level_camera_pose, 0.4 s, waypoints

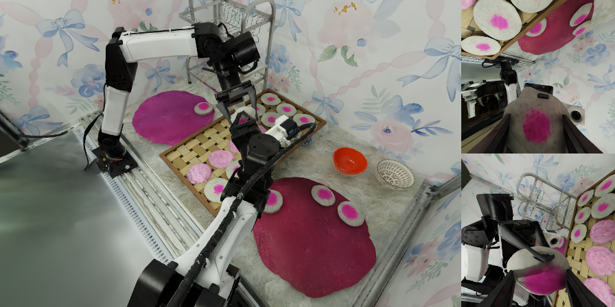R 41 407 423, -10 4 99, 42 91 1, 64. L 36 410 436, 33 51 -79, 93 -31 19, 64. Camera 672, 0 79 62, 100 0 0
R510602356490504599542591501064 L509603359533551421593469519064

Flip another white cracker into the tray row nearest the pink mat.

R520612352505521598543588479092 L509601368546562437586451515053
